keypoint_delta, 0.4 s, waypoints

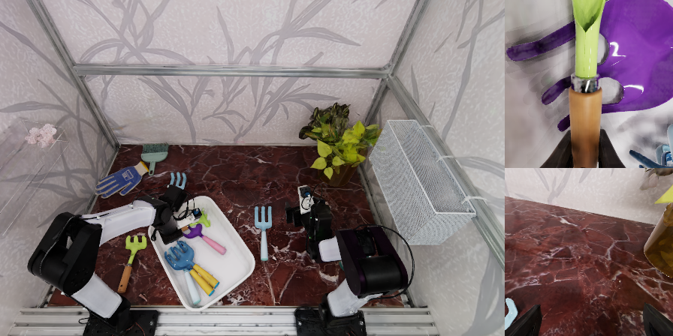R 185 802 513, -16 36 92, 97 -11 21, 94. L -276 861 414, -8 98 19, 50 20 -84, 22. Camera 884, 1 77 64, 100 -1 0

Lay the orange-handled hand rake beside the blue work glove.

R500500500 L494413476490496523512504486
